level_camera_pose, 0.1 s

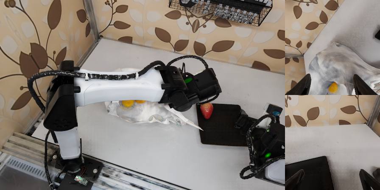R 435 617 361, 29 27 92, 95 6 -31, 93. L 122 492 418, 11 59 80, 49 67 -56, 67. Camera 710, 0 80 60, 100 0 0
R609654340529527592595506469093 L531623355511559580549567444067

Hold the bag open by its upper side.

L517618357510548587529583452068
